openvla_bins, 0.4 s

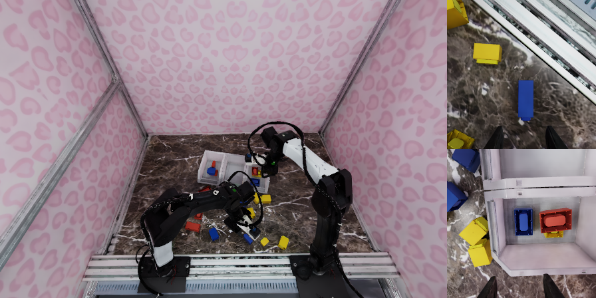R 194 110 885, -16 61 78, 19 -76 63, 43. L 85 348 795, 34 83 44, -74 53 -42, 39. Camera 889, -1 -64 -77

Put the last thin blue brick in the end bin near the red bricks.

128 128 128 128 128 128 125 128 128 128 128 129 128 111
